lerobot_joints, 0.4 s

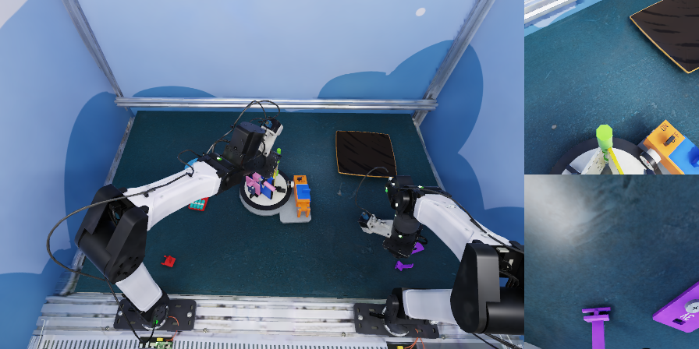R joints 1 77 42 -61 13 -54, 171 -342 60, -10 -22 -97, 82 -58 4, 26. L joints -37 97 69 -8 -1 0, 395 12 195, 66 -48 -58, -59 -81 0, 31. Camera -123 27 847, 57 2 -82, 2 -100 0
{"right_j1.pos": 1.4, "right_j2.pos": 77.1, "right_j3.pos": 41.9, "right_j4.pos": -60.7, "right_j5.pos": 12.8, "right_j6.pos": -54.3, "right_grip.pos": 28, "left_j1.pos": -36.9, "left_j2.pos": 96.5, "left_j3.pos": 69.3, "left_j4.pos": -8.1, "left_j5.pos": -0.5, "left_j6.pos": -0.1, "left_grip.pos": 34}

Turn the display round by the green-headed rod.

{"right_j1.pos": 0.8, "right_j2.pos": 76.9, "right_j3.pos": 41.2, "right_j4.pos": -65.1, "right_j5.pos": 16.3, "right_j6.pos": -56.4, "right_grip.pos": 29, "left_j1.pos": -36.9, "left_j2.pos": 96.7, "left_j3.pos": 69.5, "left_j4.pos": -8.1, "left_j5.pos": -0.9, "left_j6.pos": -0.4, "left_grip.pos": 33}
